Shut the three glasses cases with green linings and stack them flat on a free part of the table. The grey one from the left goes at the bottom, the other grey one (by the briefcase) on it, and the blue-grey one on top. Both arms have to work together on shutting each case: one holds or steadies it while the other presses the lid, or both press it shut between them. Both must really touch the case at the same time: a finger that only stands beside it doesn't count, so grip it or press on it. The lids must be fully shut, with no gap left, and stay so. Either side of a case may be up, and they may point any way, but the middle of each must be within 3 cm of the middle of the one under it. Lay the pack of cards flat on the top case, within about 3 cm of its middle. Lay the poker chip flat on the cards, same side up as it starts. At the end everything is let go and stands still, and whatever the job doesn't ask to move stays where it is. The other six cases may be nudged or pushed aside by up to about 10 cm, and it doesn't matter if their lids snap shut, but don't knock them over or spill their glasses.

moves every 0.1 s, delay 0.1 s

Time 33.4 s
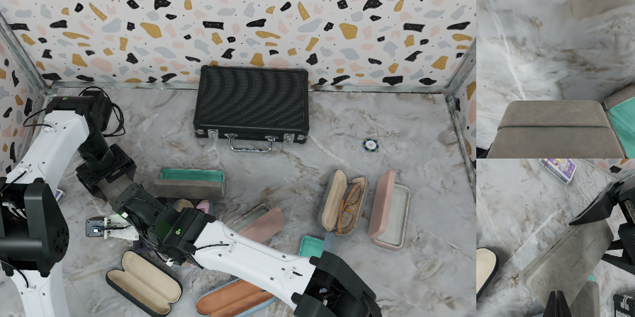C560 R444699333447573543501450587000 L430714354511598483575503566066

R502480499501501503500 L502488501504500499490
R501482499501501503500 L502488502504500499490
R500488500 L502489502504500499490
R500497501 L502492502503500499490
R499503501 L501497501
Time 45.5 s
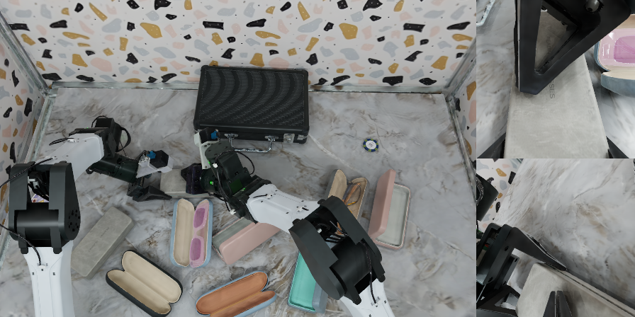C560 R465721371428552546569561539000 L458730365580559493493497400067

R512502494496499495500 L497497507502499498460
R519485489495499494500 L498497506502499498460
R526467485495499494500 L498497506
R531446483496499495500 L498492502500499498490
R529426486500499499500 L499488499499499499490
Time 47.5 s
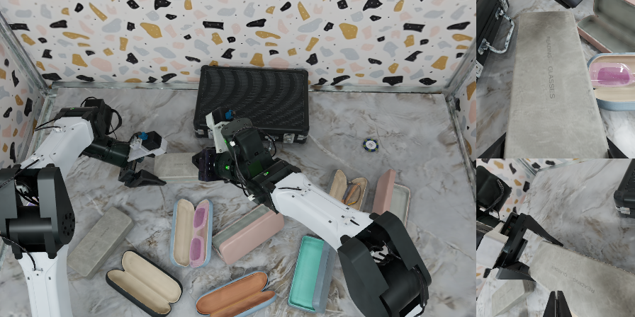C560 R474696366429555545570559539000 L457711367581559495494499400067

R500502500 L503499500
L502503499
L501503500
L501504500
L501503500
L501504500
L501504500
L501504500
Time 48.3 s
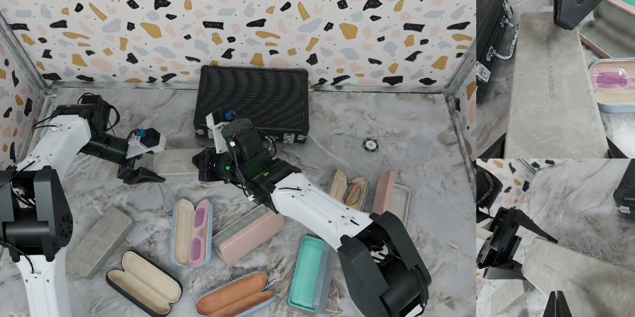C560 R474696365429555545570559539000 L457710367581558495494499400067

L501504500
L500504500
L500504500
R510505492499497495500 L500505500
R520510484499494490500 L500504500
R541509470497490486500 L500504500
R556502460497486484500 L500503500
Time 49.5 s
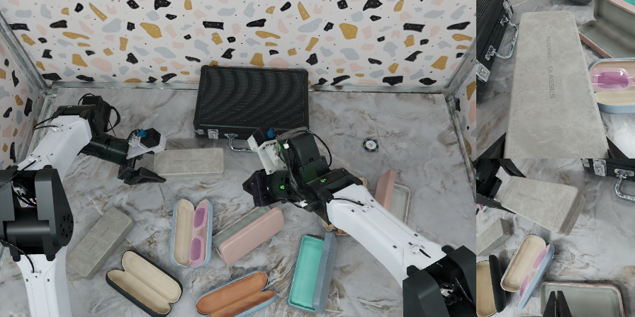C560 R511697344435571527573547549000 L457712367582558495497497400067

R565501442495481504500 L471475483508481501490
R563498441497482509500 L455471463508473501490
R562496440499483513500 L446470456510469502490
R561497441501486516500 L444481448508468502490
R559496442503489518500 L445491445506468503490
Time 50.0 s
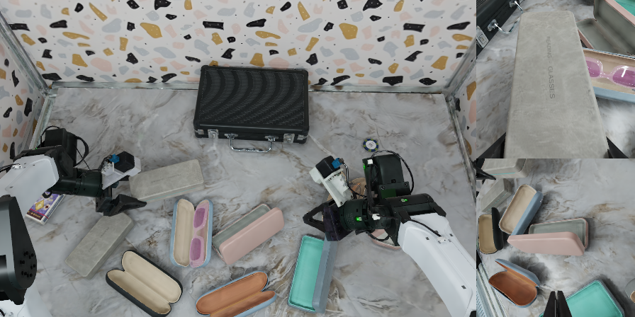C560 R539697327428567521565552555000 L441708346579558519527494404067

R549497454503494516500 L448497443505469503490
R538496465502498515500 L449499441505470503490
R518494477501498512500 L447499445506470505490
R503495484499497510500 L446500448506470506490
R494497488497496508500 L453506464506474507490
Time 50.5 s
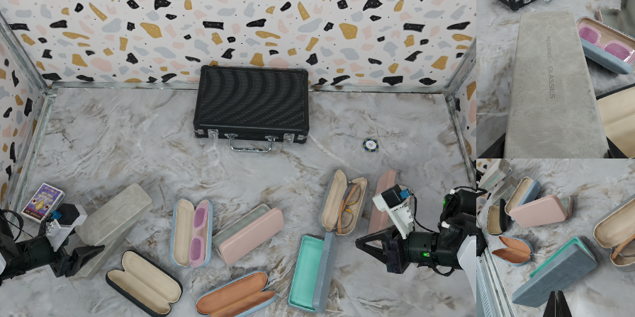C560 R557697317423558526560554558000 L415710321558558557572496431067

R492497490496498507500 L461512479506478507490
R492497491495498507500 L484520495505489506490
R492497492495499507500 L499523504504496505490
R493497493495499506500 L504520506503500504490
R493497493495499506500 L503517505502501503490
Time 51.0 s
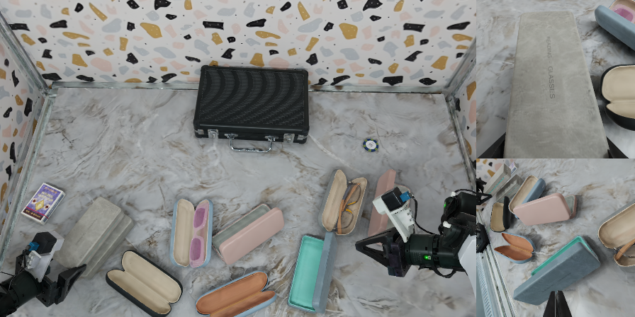C560 R557697317421556525559555559000 L412718316550558565580497441067

R494498494495500505500 L499511504501500503490
R496498496497500504500 L498506503501500503490
R498499498498500502500 L498502502502500504490
L498501501501500503490
L499501501501500503490
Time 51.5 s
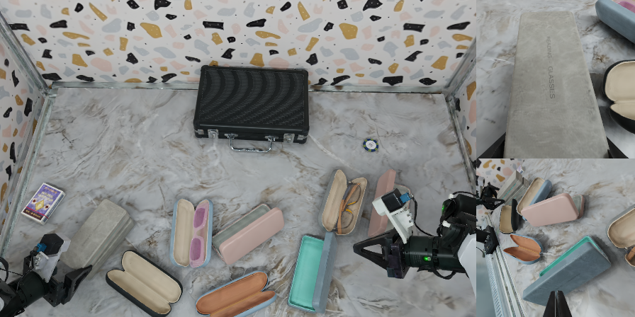C560 R555696315419553523556561557000 L413720317550557565580497441067

L498500501501500503490
hold
hold
hold
hold
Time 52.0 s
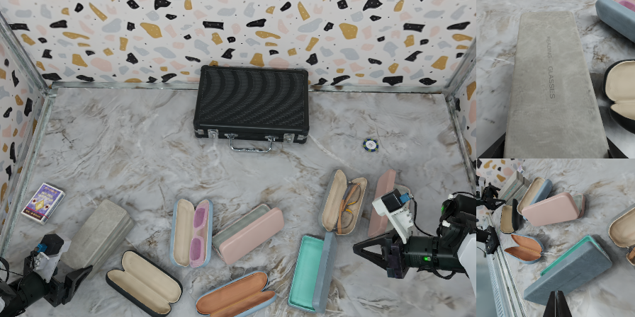C560 R555696315419553523556561557000 L413721317550557565580497441067

hold
hold
hold
hold
hold
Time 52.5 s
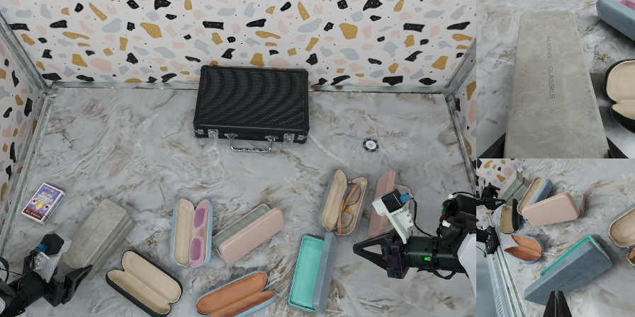C560 R555696315419553523556561557000 L412720317549558565581498441067

hold
hold
hold
hold
L503501498499501499518
L505501496499501498518
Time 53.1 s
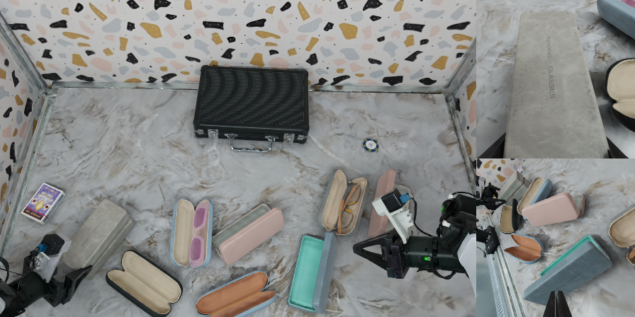C560 R555696315419553523556561557000 L412721317549558565581499441075

L508495487497503497516
L512489479496506495500
L505474471493504493500
L495462467492501493500
L500457468481497493500
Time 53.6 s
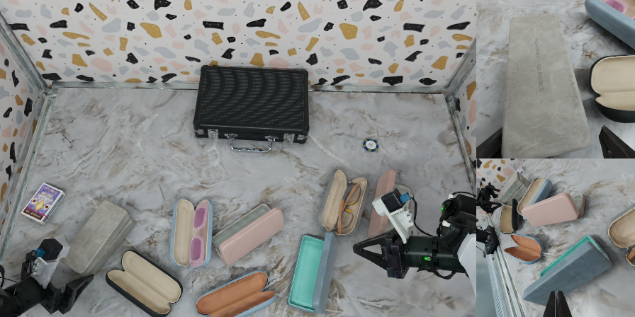C560 R555696315419553523556560557000 L411715312551559563580495440083

L513460468469496492500
L539467474459498496508
L553473479451496499508
L564479483452493508500
L562483486454487516500
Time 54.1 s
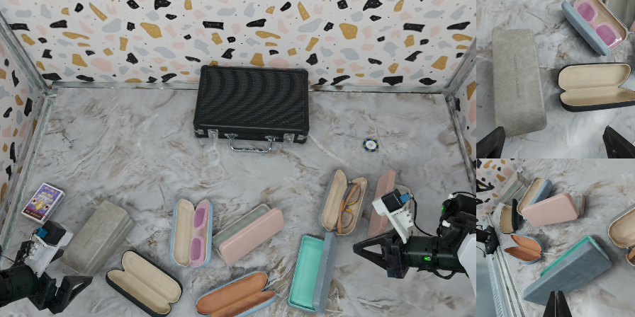C560 R555696315419553523556560557000 L426699307550580533574480436090

L560486489464482525500
L559487495473479531500
L562488500485477535500
L564488505497475537500
L564490511511473533500
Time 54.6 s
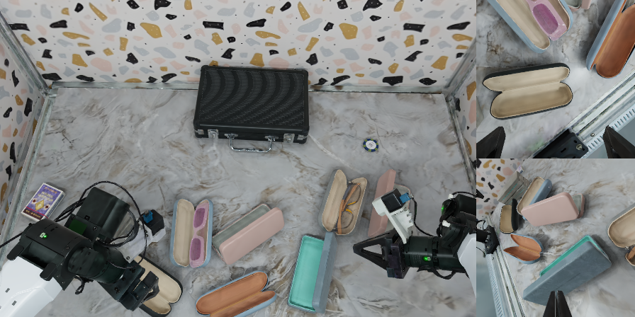C560 R555696315419554523556560557000 L461693299520598504576487436090

L563490515522472529500
L565492518531473520500
L571492520538475512500
L578493519543477500500
L584493520546480490500
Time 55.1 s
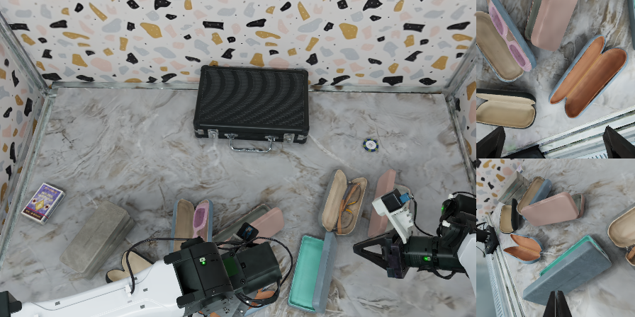C560 R555696315419554523556560557000 L499693296497593537586522454090

L590495519546482476500
L596495518545485466500
L586505515538488463500
L577513512532491464500
L549525511523493475500
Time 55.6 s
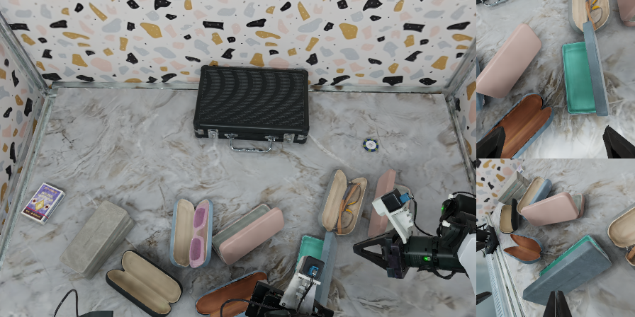C560 R555696315419554523556560557000 L528697293519571568594507466090

L526536511517494487500
L510528512512494494500
L503518512510495498500
L501506511508495498500
L500502511508496499500
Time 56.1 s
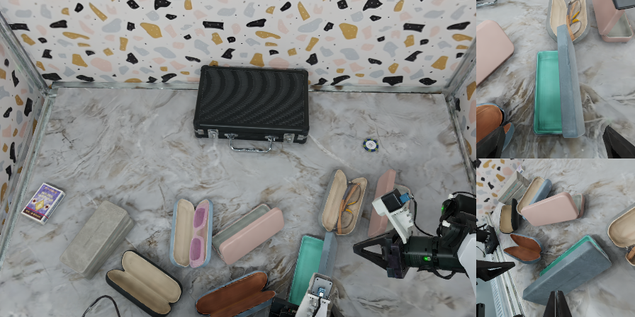C560 R555696315419554523556560557000 L534707293525563573595500468090

L498503510507496500500
L496504509507496501500
L496503509507496502500
L496503509507496502500
L496503508506497502500
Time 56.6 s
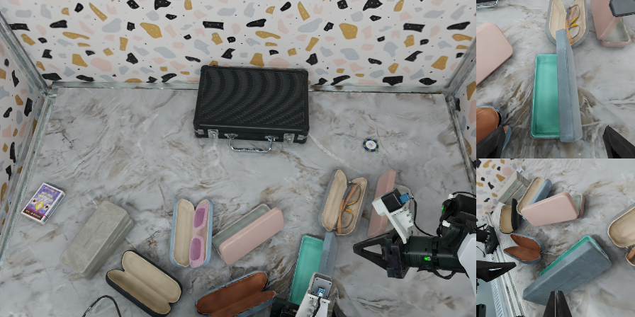C560 R555696315419554523556560557000 L534708294525561575595499469090

L498502506504498502500
L498500503503498501500
hold
hold
hold
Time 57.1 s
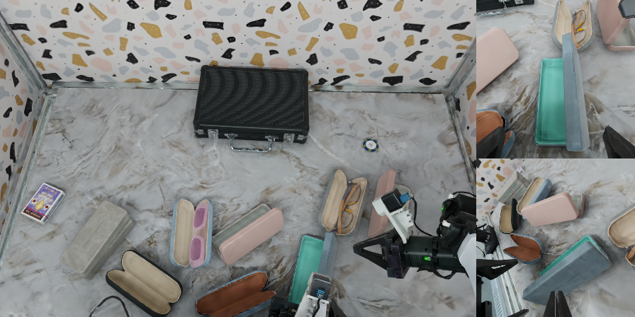C560 R555696315419554523556560557000 L533708295522558579596502472090

hold
hold
hold
L502499500
L502499500
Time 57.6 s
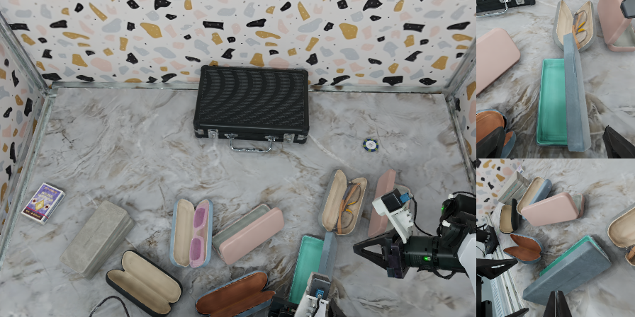C560 R555696315419554523556560557000 L533708295522558579596502472090

L502499500
hold
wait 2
R500504504502501500500 L505505501499501498500
R500509508504501499500 L509509503499502496500
R497520509504502499500 L511522507499502496500
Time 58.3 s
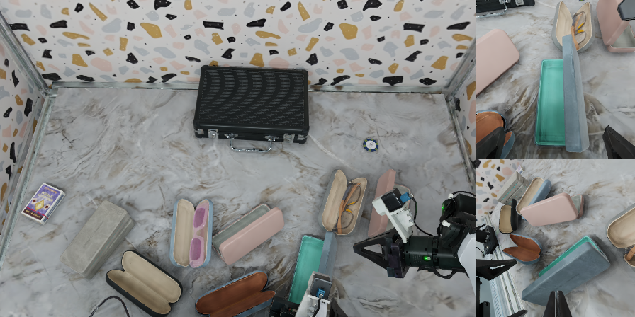C560 R556697317420554525557557559000 L535709295524557579596500471090

R493530507 L510535510499501497500
R489538502 L503547510
R489540501498501502500 L499552508499501502500
R490534498497501502500 L497543504499501502500
R491528496496500502500 L499532502499501501500
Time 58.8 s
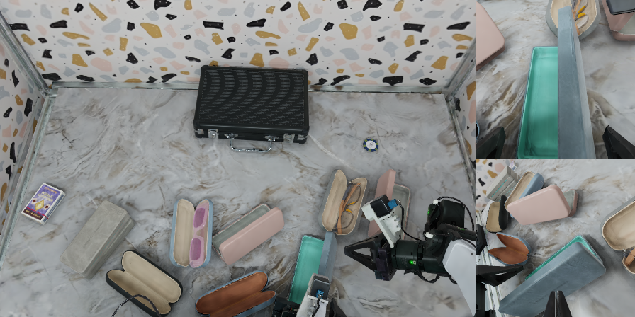C560 R552709317419554524557559558000 L536725297523558579596501471090

R494516497497500502500 L499519502
R496510497 L498512501
R497507496 L497508501
R497506495 L496507501
R497506495497501502500 L496507501
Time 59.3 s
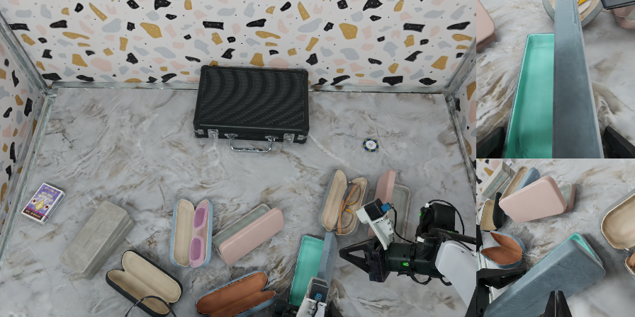C560 R552711318420554524557558558000 L537727298524557579596500471090

R497506494497501502500 L495507501
R496505498498502502500 L495507501499501502483
R495502504 L496506501499501502483
R490501510501502501500 L498503502499501501491
R485501512 L499503502
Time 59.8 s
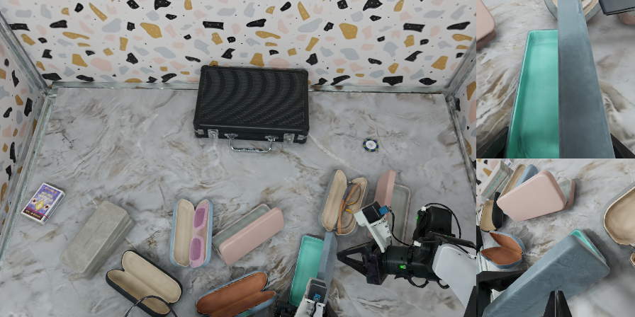C560 R550713317419554524557560556000 L536728297523557578596501471078

R480504512 L499502501
R479505512502502500500 L499502501
R480508512503503500500 L498502501499500501490
R480511512504502499500 L498501501
R483515510503501499500 L498501500499500501493
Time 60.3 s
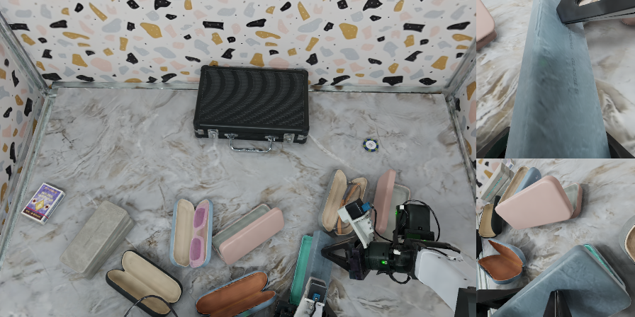C560 R541716319418553523555561557000 L535728298523557579596501471072

R487517511503501499500 L497501500
R493517508502502499500 L498498499
R496516505502502498500 L499495498
R499510505503502498500 L499495498501500500493
R500510504501501497500 L499495498501500500493
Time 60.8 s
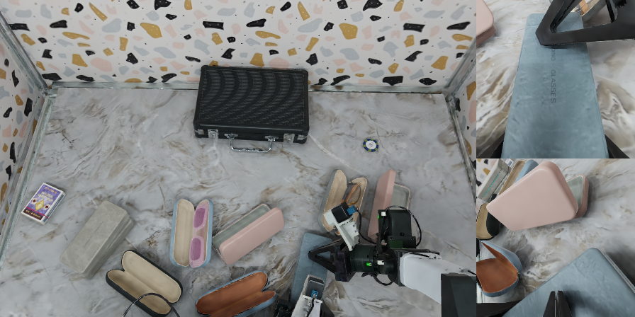C560 R537721320417550523554563557000 L535730299523559577596501471066

R502510497498500496500 L499495498501500500495
R503510491495500495500 L499495498501500500495
R508498483492499495500 L499495498501500500460
R512486476489498495500 L499495498501500500460
R517462477490498496500 L498495498501500501460
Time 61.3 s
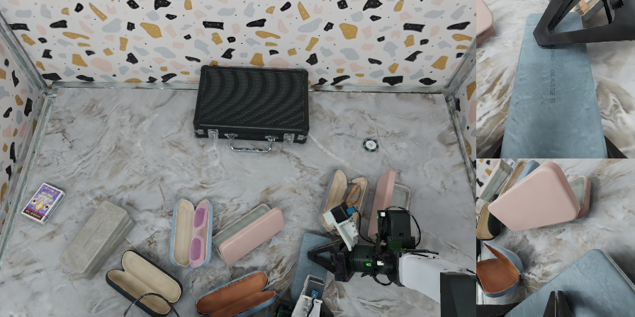C560 R537720316417552519553566553000 L535730299523559577596501471066

R521440486495499497500 L496495498501500502490
R522427497502500498500 L494486498501500503490
R520425499505499499500 L492476499501499505490
R514445498504499499500 L496458500501499503490
R509461499503499499500 L503441501501499499490
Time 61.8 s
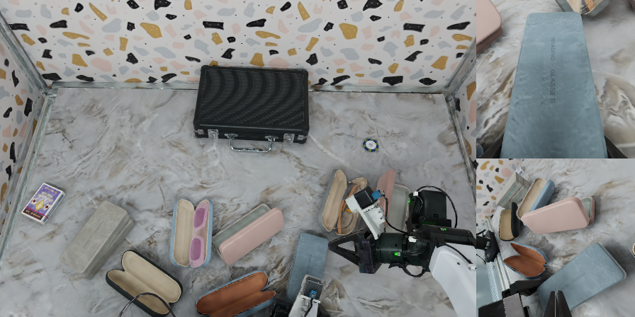C560 R546694318419554523557561555000 L530727298517562577595510470066

R504479496 L513437502502499492490
R502487497 L518439502503499488490
R502491499 L514458502502499490490
R502491501504500500500 L510474502502499493490
R502491502505500500500 L509482502502499495490
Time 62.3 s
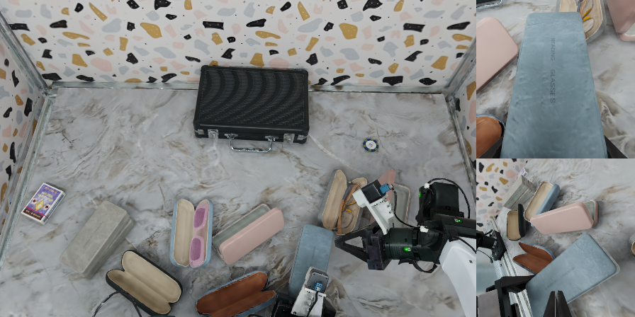C560 R546692317419554521556563554000 L532715298520561577595507470066

R502491502505500500500 L511483502502499494490
R502492502505499500500 L512482502502499493490
R501493502503499500500 L513482502502499492490
R500496502 L511483502502499493490
L508487502502499494490
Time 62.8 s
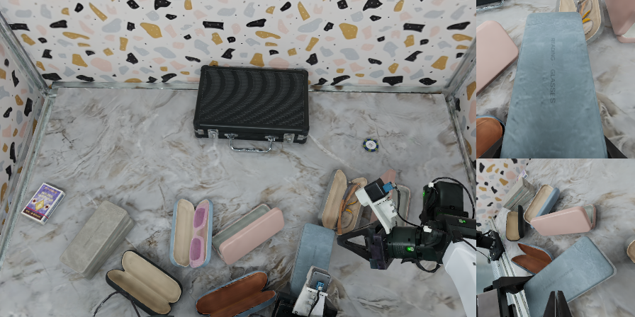C560 R547690318419554523556560557000 L533713298521561577595505470066

L505491502502499496490
L503492501502499497490
L502493501502499498490
L501495501
L500497501
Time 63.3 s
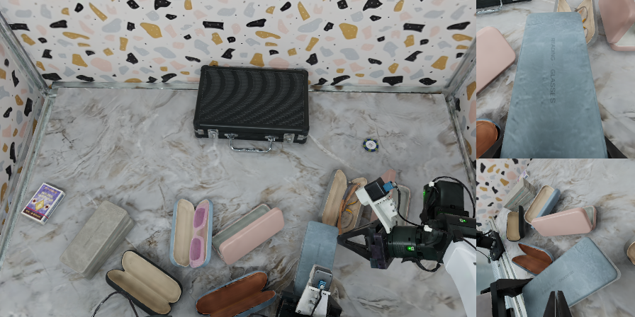C560 R547690318419554523556560557000 L535711299522559578596502471066

hold
hold
hold
hold
R508506508492507493540
R517511517485514485540
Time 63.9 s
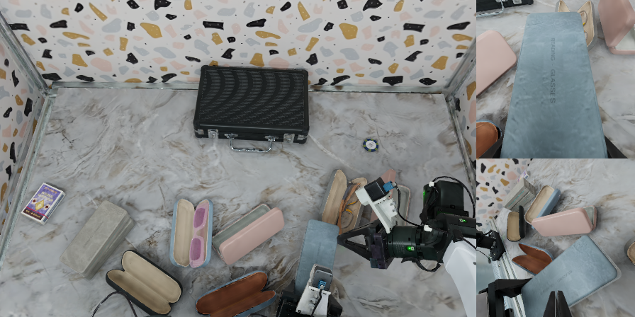C560 R547690318419554523556561556014 L535710299522558578596502471066

R529512539479524474540 L496500499499500502490
R539513555476531465525 L493498499499500504490
R543514569478539461517 L485485497497501509490
R548517573481545459505 L477472496495501514490
R550519574487550461500 L464456495489501518490
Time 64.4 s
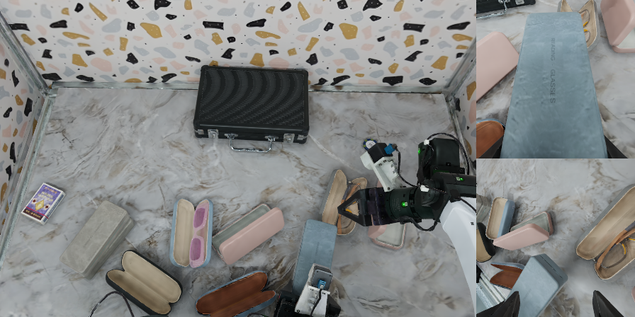C560 R557691339450582527586546521063 L532706299519560578596507471066

R553519576494554461500 L453448493483502522490
R553518577502556463500 L438455492475503525490
R553515580509557464500 L426466495470504527490
R552513581518558467500 L416482497466507527490
R551511582525558468500 L414491494464511524490
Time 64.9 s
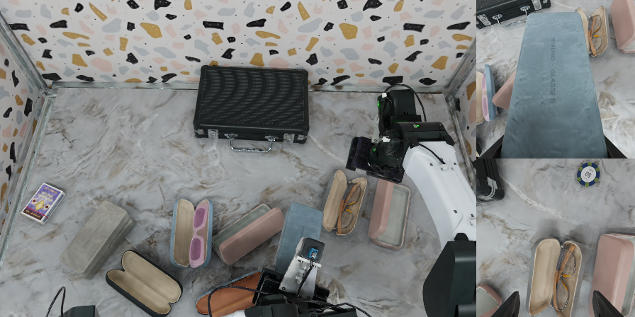C560 R570700368505594534594508466063 L516682300510576564594514468066

R546516577529552472500 L415497491464515516490
R540519575531547475500 L417501489465517509490
R531526557526535481500 L418507489469520502490
R523530542520525486500 L423510489473522495490
R518521521514516489500 L428514490481525488490
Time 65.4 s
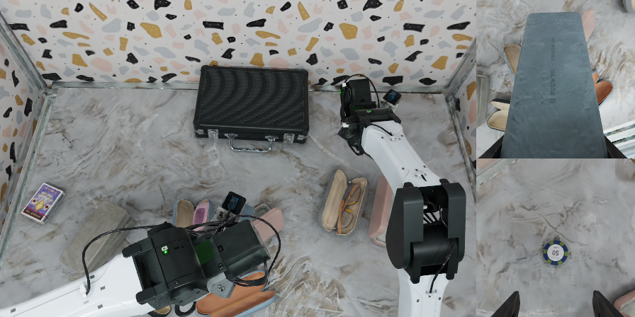C560 R581718390545580540569497428063 L476675306511594534589506454066

R514510512510511491500 L435514491487527482490
R511498509509508493500 L442516494498528478490
R510496506507507493500 L447516498507529475490
R509497503506506493500 L449519503518527477490
R509498502505506493500 L450518510527525479490
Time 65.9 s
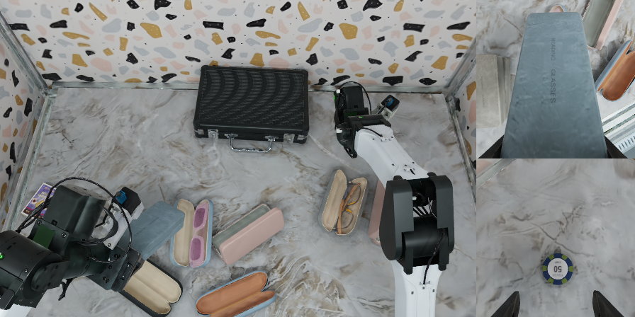C560 R582720392548577542566499425063 L439681307532588535585490448066

R508498502504506494500 L448522516535521485490
R508499501504505494500 L444524522541516490490
R507500500503505494500 L447531524540510494490
R506500500502503495500 L450535526538504496490
R505502499501502497500 L474536527529504495490
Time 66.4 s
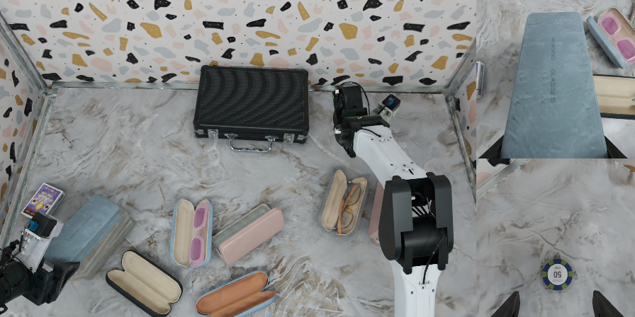C560 R583719393553574543564499423063 L412696311533572560588499452065

R504502498 L492534527522503494490
R502501499 L510523523517506493490
L518517519514508492490
L519511513510507490490
L519508507507505488490
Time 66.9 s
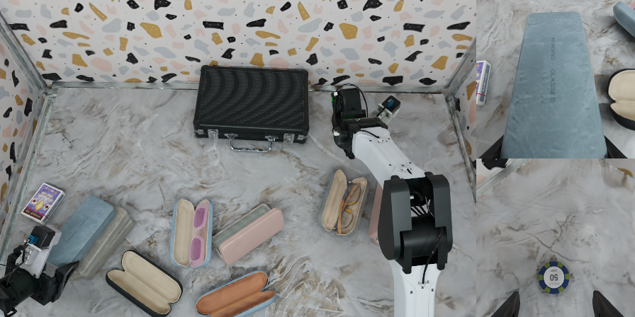C560 R584719392554573542563498422063 L409710317535564568586506450066

L517506502504504488490
L517504500503504488490
L516504499502504488490
L517504498502504489490
L517503498502503489490
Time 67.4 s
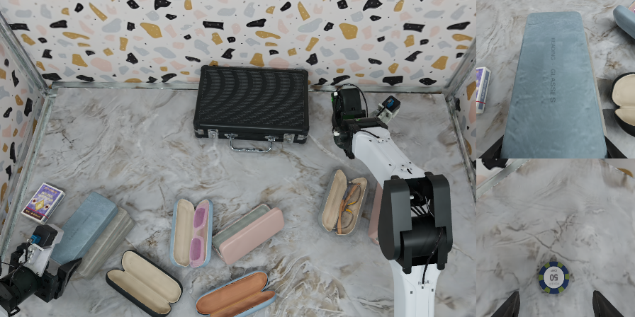C560 R584719392554573542563498422063 L409711318536563569586506450066

L517503498502503489490
L516502498502503489490
L513501498501503491490
L510499499501503494490
L506497499502502497490
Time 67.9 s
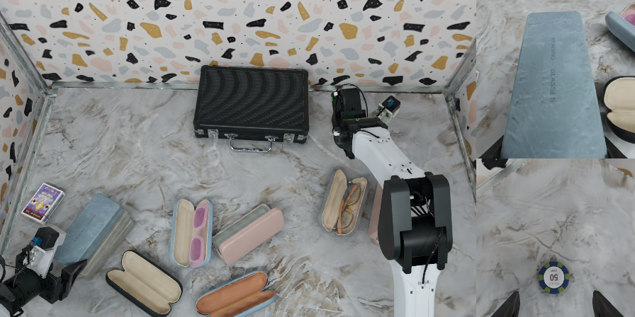C560 R584719392554573542563498422063 L413712317542560568586499449065

L504497500
L502497500
L501497501
L499497501
L498497501
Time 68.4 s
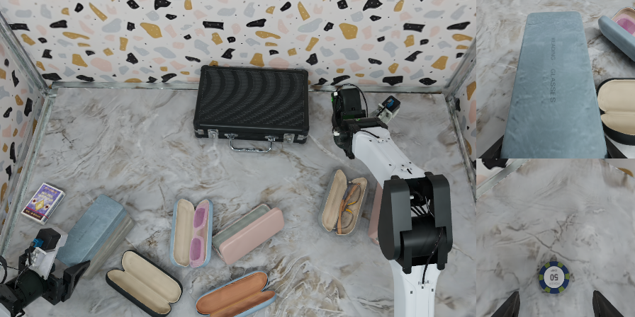C560 R583719392554573542563498422063 L414712317544558568585497448065

L498498501
L498498502
L498498502
L498498501
L498499501
L498499501
